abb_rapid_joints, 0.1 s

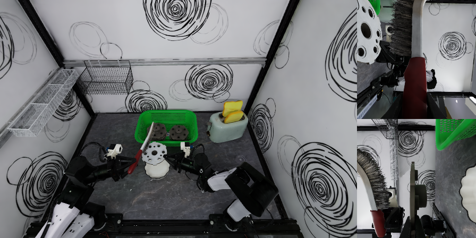R joints 39 87 20 67 -30 92, 241 1 183, 36 93 1, -1 2 -100, 6. L joints -14 27 24 2 57 -89, 159 120 281, 32 -95 -1, 1 -1 100, 31. Camera -148 -69 882, 67 1 -74, 0 -100 -1
T_ROB_R: MoveAbsJ [38.8,86.6,20.2,67.5,-29.6,91.8], vmax, fine, tool0;
T_ROB_R: g_MoveTo 5.8;
T_ROB_L: MoveAbsJ [-14.4,27.0,23.8,2.1,57.2,-89.4], vmax, fine, tool0;
T_ROB_L: g_MoveTo 31.2;

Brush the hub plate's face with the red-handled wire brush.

T_ROB_R: g_MoveTo 0.0;
T_ROB_L: MoveAbsJ [-13.3,26.0,18.6,5.5,57.8,-89.7], vmax, fine, tool0;
T_ROB_L: g_MoveTo 0.0;
